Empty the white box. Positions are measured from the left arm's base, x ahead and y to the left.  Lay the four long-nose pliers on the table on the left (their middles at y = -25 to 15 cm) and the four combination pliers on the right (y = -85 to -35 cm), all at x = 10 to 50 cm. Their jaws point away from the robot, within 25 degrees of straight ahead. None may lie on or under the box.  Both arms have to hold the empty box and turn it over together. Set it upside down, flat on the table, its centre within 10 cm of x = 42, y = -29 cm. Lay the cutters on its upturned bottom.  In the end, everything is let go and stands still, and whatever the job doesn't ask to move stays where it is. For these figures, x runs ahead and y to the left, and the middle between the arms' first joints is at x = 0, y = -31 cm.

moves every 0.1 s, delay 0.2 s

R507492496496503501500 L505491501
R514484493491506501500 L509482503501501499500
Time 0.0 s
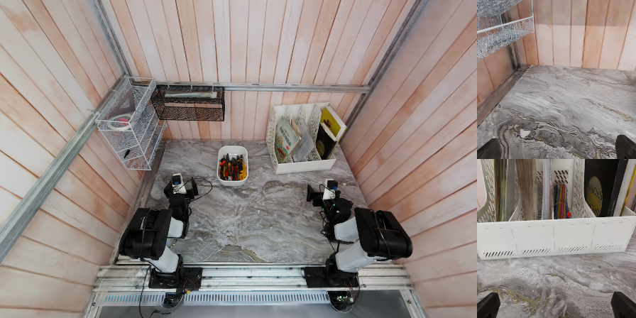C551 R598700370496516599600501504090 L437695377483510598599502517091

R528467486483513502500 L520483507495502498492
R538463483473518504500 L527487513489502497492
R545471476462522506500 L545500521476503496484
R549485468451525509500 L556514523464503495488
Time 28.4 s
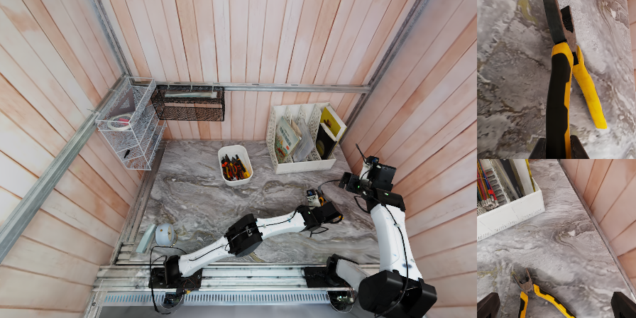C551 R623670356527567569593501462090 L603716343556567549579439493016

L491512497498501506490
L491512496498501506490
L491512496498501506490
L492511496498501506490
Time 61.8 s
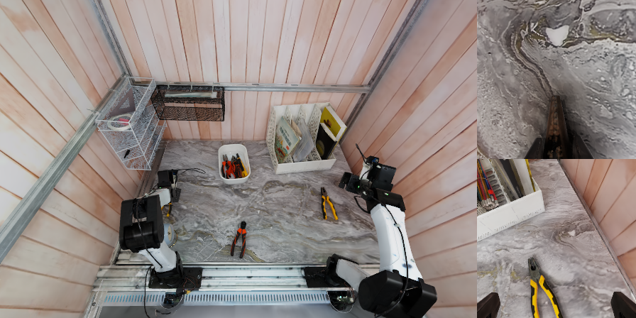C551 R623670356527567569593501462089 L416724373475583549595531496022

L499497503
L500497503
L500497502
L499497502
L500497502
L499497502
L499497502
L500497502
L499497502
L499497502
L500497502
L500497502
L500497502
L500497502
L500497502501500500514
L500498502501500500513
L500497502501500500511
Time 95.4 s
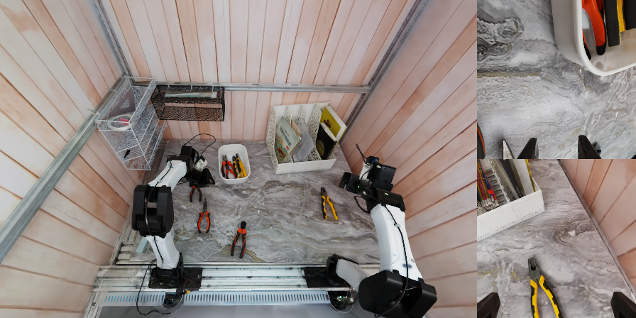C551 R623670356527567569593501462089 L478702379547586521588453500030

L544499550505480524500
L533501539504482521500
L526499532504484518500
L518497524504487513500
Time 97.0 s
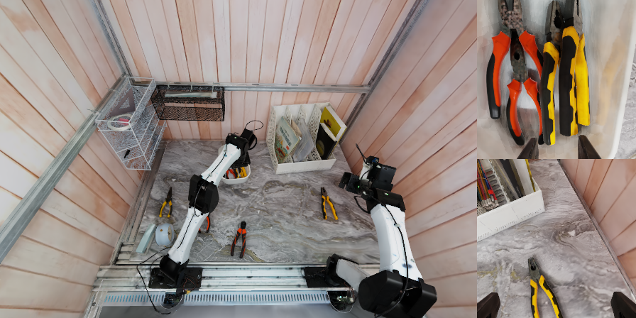C551 R623670356527567569593501462089 L504703401500595533598494518030

L503497504
L501498502
hold
hold
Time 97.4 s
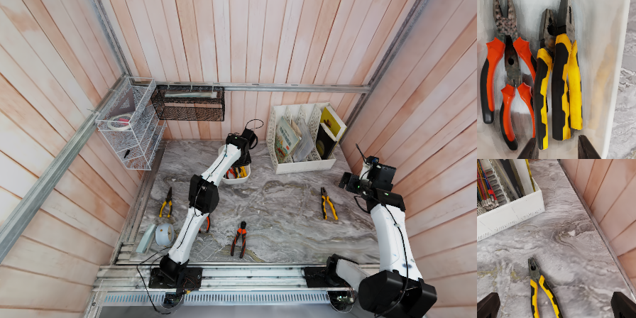C551 R623670356527567569593501462089 L506703403501594535598492518030

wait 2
L499502500
L500503500
L500507502500502501496
L500510504
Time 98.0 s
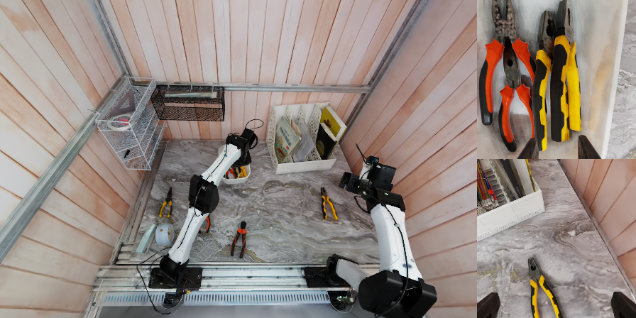C551 R623670356527567569593501462089 L506703403501594535598492518030

L500515506501503502494
L500517508501503502500
L499519509501503502500
L499519511
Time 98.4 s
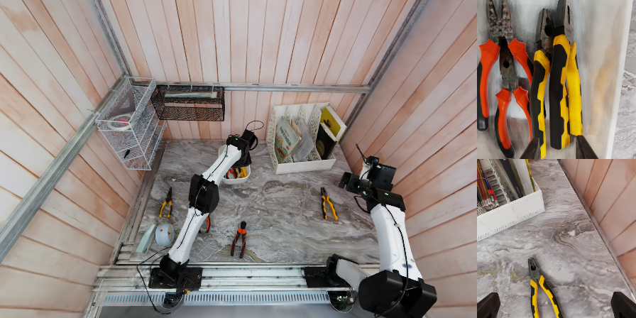C551 R623670356527567569593501462089 L506707403501594535598493517026

L498522510
L498523508
L497522507
L497519506
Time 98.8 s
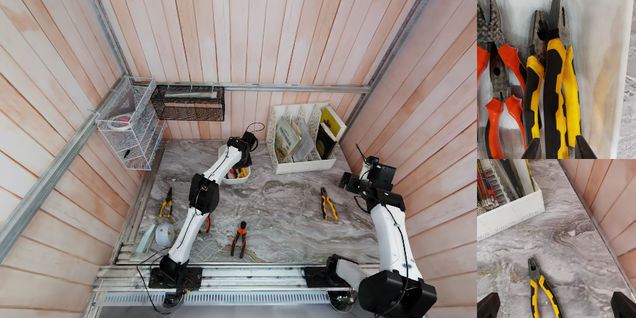C551 R623670356527567569593501462089 L507710405502593537598492515026

L496516505
L496513503
L495511503
L495510502
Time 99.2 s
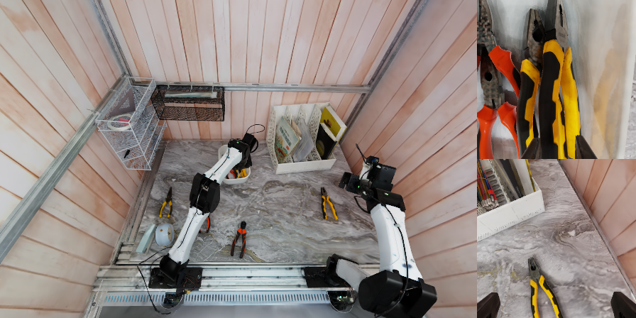C551 R623670356527567569593501462089 L508712406502593537599492515026

L494510502
L494510502
L495510502
L495506501
L497503501
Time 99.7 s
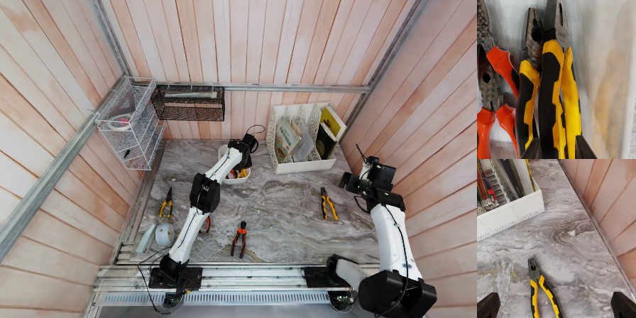C551 R623670356527567569593501462089 L507714407501593536599493514026

hold
hold
hold
hold
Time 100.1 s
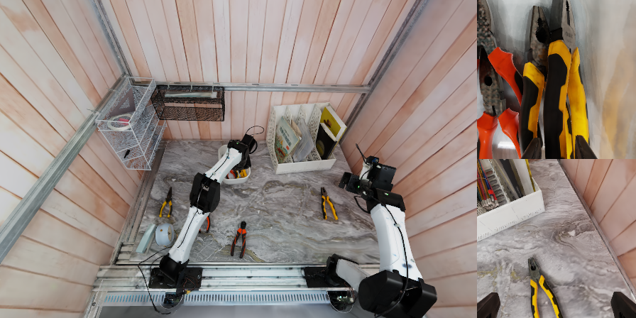C551 R623670356527567569593501462089 L506715407501593536599494514026

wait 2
L501499500500500500494
L502500500500500500494
L502501501
L502503501
L502504502
L503505503
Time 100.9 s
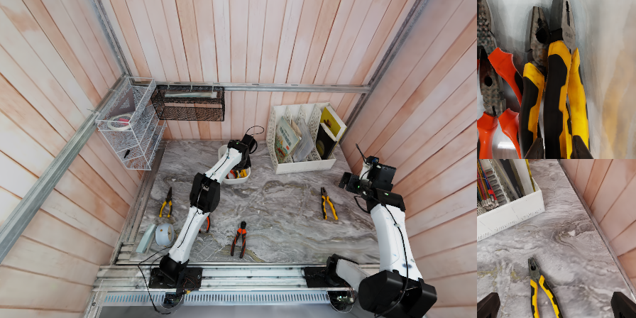C551 R623670356527567569593501462089 L506715407501593536599494514021

L503505503
L503504504
L503500504
L502499504
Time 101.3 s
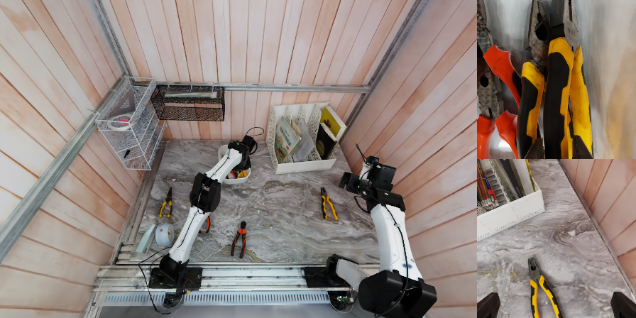C551 R623670356527567569593501462089 L506717407500594535599494514021

L502499503
L502499503
L502499503
L502499503
L502499503
L502498502
L502498502
L503498501
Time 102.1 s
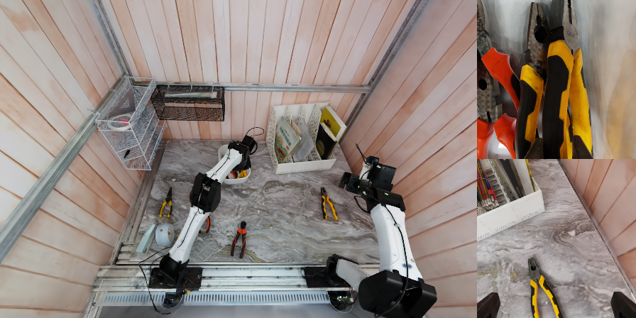C551 R623670356527567569593501462089 L506718407500594535599494515021

L502498501
hold
hold
hold
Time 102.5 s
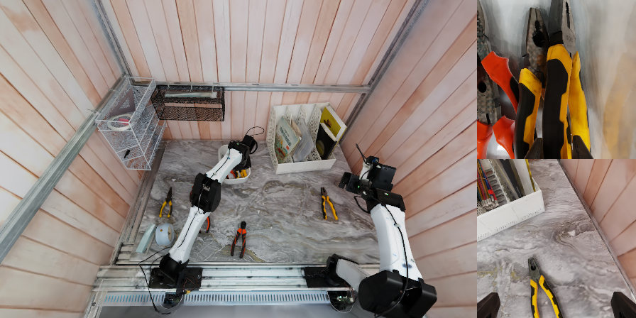C551 R623670356527567569593501462089 L507717408500593536599494515021

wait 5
L501500499500500499479
L501500499500500499479
L502500499500500499484
L502500499500500499484
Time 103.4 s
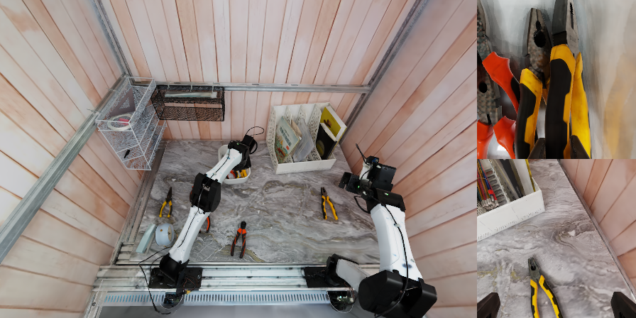C551 R623670356527567569593501462089 L507717408500593536599494515017

L501500499500500499484
hold
hold
hold
hold
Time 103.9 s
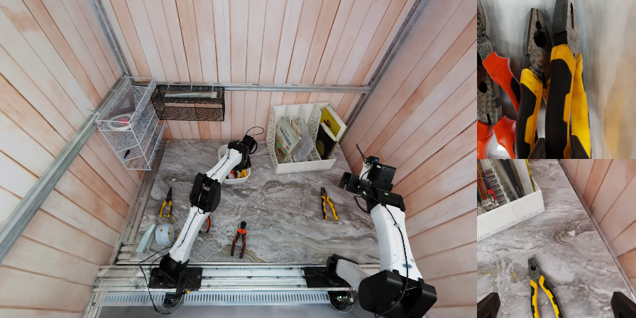C551 R623670356527567569593501462089 L507717408500593536599494515017

L499487500502500499490
L498473501505500498490
L492467500507501498490
L487461500508501497490
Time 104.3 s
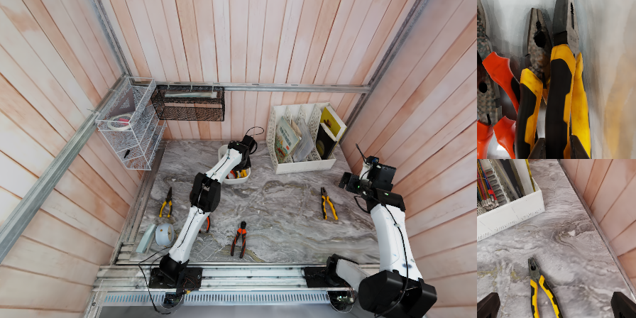C551 R623670356527567569593501462089 L506717408501593537599493515017

L482459501509501497490
L477459506510500497490
L474452509513500496490
L472445510515499496490
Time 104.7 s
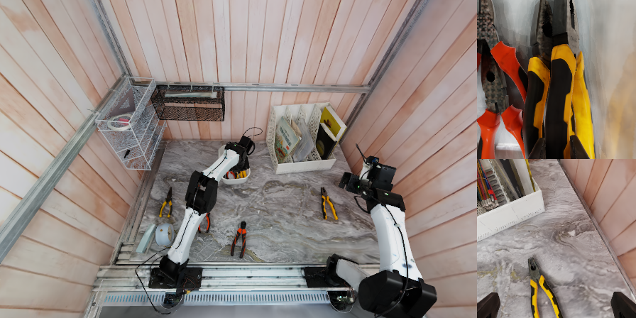C551 R623670356527567569593501462089 L504715405505593537599489512017

L470437511519499490490
L470433513523500484490
L474438515526501478490
L480443519528502474490
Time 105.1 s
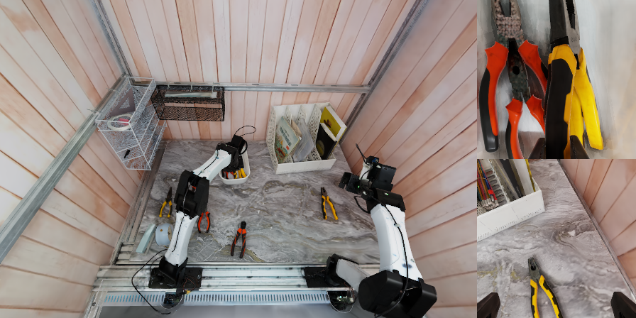C551 R623670356527567569593501462089 L497709401514590540597480511017

L492449521527505471490
L504450521527508469490
L513445520528511467490
L519438518529512466490
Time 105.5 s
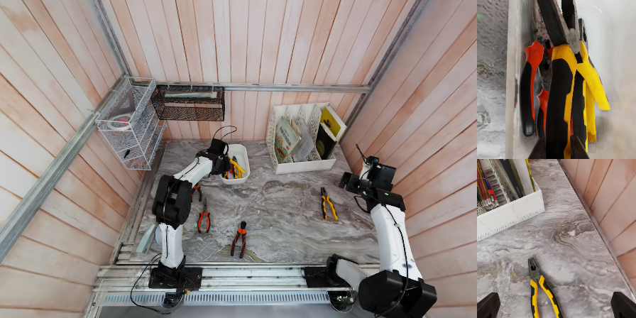C551 R623670356527567569593501462089 L488707399533581548590458510017

L522431517529513465490
L526424517531514463490
L526423516529513468490
L524425514527511475490
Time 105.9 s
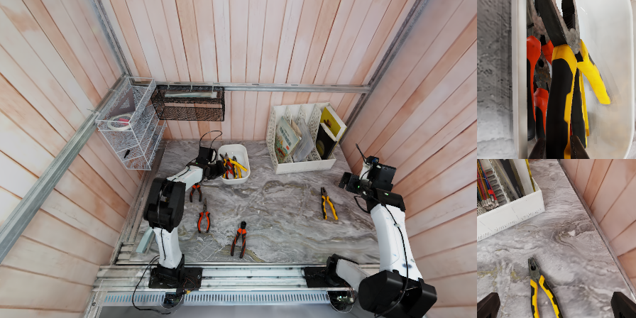C551 R623670356527567569593501462089 L488707398554566552576435504017

L520428514525510481490
L516432513524508485490
L512439512522506489490
L508445511519504492490
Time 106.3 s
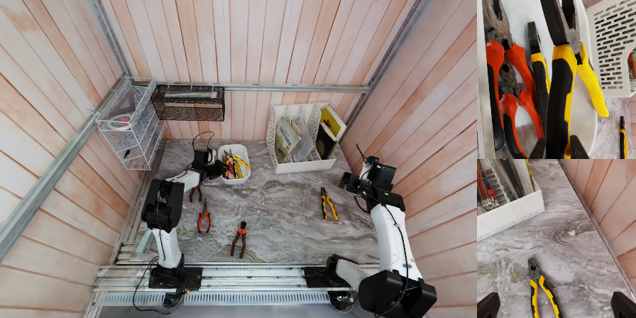C551 R623670356527567569593501462089 L492702398568550553562422495017

L506448512518503494490
L504449512518503495490
L504450512518503495490
L504450512517503495490
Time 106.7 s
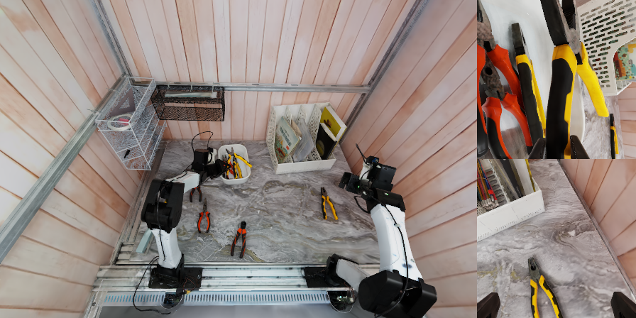C551 R623670356527567569593501462089 L493701398570547553560420493017

L503454512516502496490
L502463511513501497490
L501476510510500498490
L500487508506500499490
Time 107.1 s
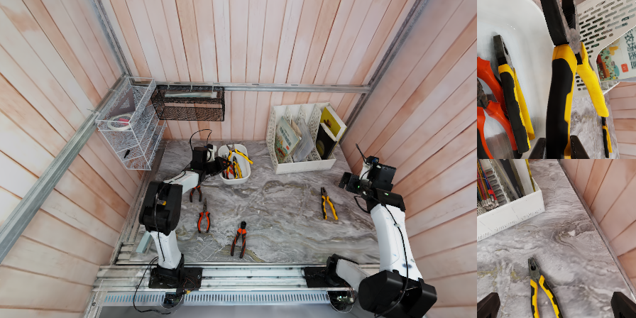C551 R623670356527567569593501462089 L494691399573539556556419484017

L499496505
L499500503
L500502501
L500504500
